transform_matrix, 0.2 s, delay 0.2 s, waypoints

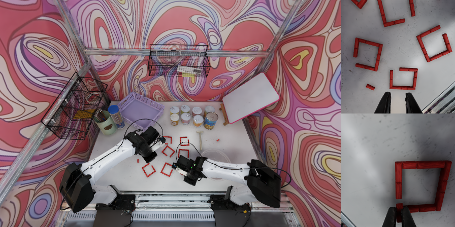R 128 -98 28, 12 6 -99, 91 -40 9, 6. L 210 123 127, 12 -15 -98, -78 -63 0, 19. Camera -101 17 896, 63 0 -78, 0 -100 1
right matrix: 0.393 0.912 0.118 0.128 0.914 -0.401 0.055 -0.098 0.098 0.087 -0.991 0.028; gripper: 0.006
left matrix: 0.617 -0.777 0.125 0.210 -0.762 -0.629 -0.152 0.123 0.197 -0.001 -0.980 0.127; gripper: 0.019

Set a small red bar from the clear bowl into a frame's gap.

right matrix: 0.395 0.911 0.119 0.128 0.914 -0.403 0.053 -0.098 0.096 0.088 -0.991 0.025; gripper: 0.000
left matrix: 0.619 -0.774 0.132 0.210 -0.760 -0.633 -0.145 0.123 0.196 -0.011 -0.981 0.128
